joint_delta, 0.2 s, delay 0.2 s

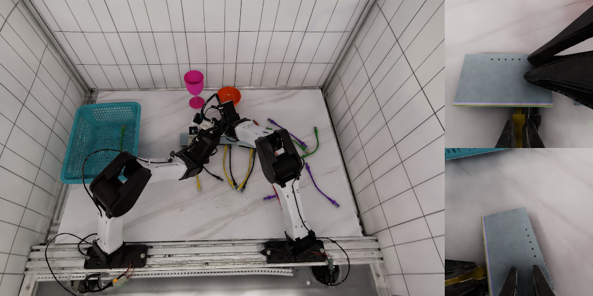R joints 25 135 94 -9 -40 -39, 461 28 38, 16 79 -60, 98 -20 0, 15. L joints -44 118 66 -1 -33 -36, 401 45 27, 73 5 -68, 6 -100 0, 12. Camera -81 -39 915, 48 -2 -88, -3 -100 1

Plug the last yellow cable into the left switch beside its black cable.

R501479525418511500501 L495457488484506493499
